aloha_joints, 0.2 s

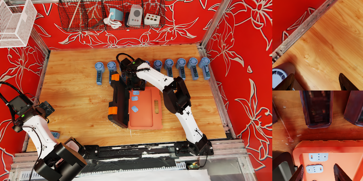R joints 41 134 117 -73 -1 43, 343 -6 49, 0 0 -100, -3 -100 0, 50. L joints 45 57 41 -42 1 0, 185 486 123, 39 36 -84, 71 -71 2, 76. Camera -103 5 888, 47 -1 -88, -3 -100 0
[0.789, 0.998, 0.721, -0.732, 0.009, 0.003, 0.80, 0.720, 2.335, 2.035, -1.266, -0.016, 0.747, 0.53]

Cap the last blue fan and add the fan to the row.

[0.944, 0.883, 0.635, -0.630, 0.003, 0.037, 0.80, 0.720, 2.335, 2.035, -1.266, -0.016, 0.747, 0.52]
